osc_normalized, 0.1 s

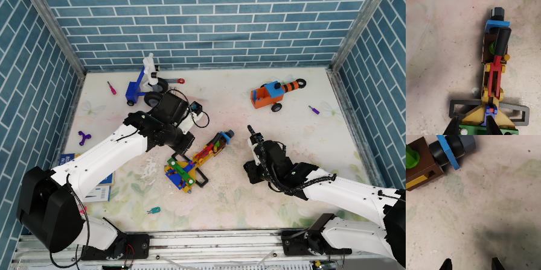R 242 -130 49, 53 29 -80, 32 -94 -13, 37. L 292 84 146, 36 -31 -88, -66 -75 0, 28. Camera -100 31 833, 51 0 -86, -2 -100 -1

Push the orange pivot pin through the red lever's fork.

[-0.014, -0.070, 0.001, -0.049, 0.037, 0.031, 0.18, -0.034, 0.058, 0.018, 0.008, 0.019, 0.021, 0.39]
